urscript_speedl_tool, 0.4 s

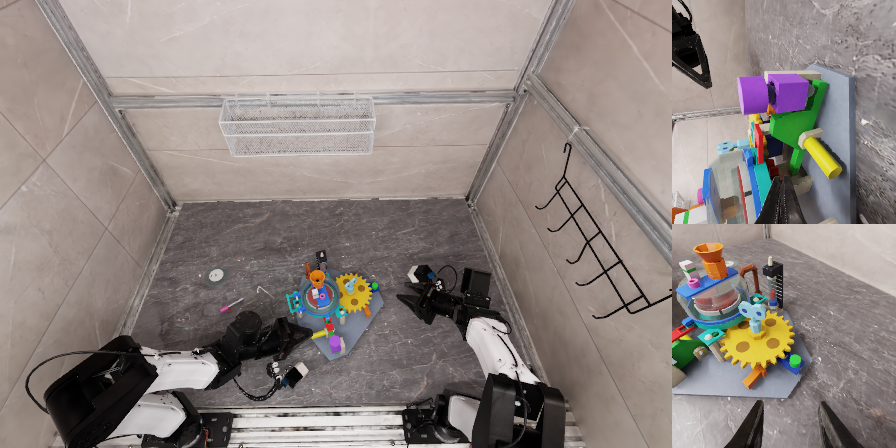R 177 759 393, -74 42 53, 58 -1 81, 39. L -81 819 305, 85 40 35, -35 92 -20, 0. Camera 896, -1 77 64, 100 1 0

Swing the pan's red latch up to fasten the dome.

speedl(in_tool([0.000, 0.000, 0.000, 0.00, 0.00, 0.00]), a=5) # right
rq_move(143) # right
speedl(in_tool([0.007, 0.042, 0.010, -0.07, 0.01, -0.03]), a=5) # left
rq_move(255) # left
